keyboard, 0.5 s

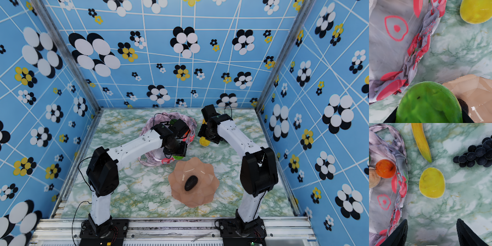R 126 748 519, -4 93 36, 93 17 -34, 64. L -29 764 433, 21 96 20, 96 -17 -22, 60. Camera 888, 0 77 64, 100 0 0

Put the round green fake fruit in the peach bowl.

R> a46 f2 w26 i2 e16 j5 L> d4 r4 s61 i3 e18 j4 x41
